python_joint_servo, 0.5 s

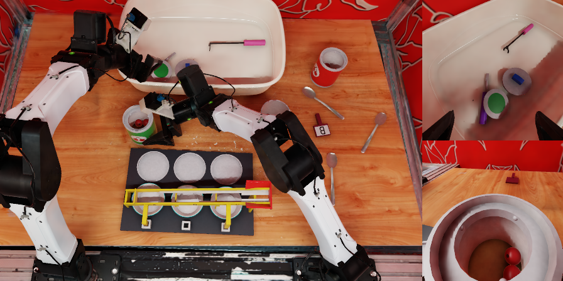R joints 39 147 104 2 -61 -34, 358 173 36, -25 91 -32, 97 25 -3, 86. L joints -6 115 86 -16 27 23, 521 169 134, 58 -52 -62, -66 -75 1, 87. Camera -12 18 860, 38 -3 -93, 1 -100 3
right.servo_j([0.688, 2.557, 1.811, 0.038, -1.058, -0.600])
right.gripper.move(0.086)
left.servo_j([-0.101, 2.005, 1.504, -0.277, 0.472, 0.405])
left.gripper.move(0.087)

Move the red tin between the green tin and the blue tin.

right.servo_j([0.689, 2.417, 1.889, -0.165, -1.069, -0.603])
right.gripper.move(0.088)
